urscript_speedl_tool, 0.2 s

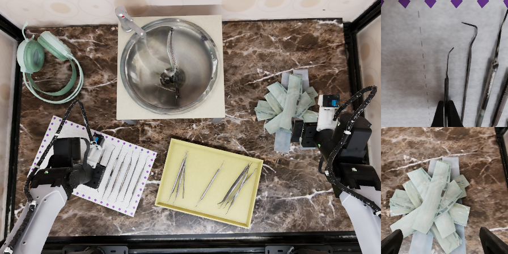R 333 771 122, -1 78 63, 100 -1 2, 94. L -313 866 -20, 3 100 8, 94 0 -34, 3. Camera 885, -2 99 13, 100 2 0

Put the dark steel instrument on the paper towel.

speedl(in_tool([0.000, 0.000, 0.000, 0.00, 0.00, 0.00]), a=5) # right
rq_move(0) # right
speedl(in_tool([-0.002, 0.001, 0.001, 0.00, 0.00, 0.00]), a=5) # left
rq_move(255) # left
